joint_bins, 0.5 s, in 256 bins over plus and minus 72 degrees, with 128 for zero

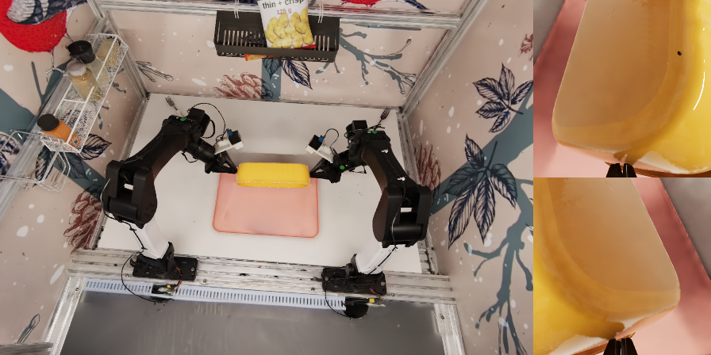R joints 7 99 77 -67 -45 -59, 304 -151 162, -5 72 -70, 90 -27 -34, 0. L joints -12 101 80 -65 50 56, 295 107 169, -14 -74 -66, -90 -18 39, 0. Camera -150 -19 983, 46 2 -89, 7 -100 2

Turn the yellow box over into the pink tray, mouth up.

131 133 121 108 123 160 0 128 128 115 111 135 94 0
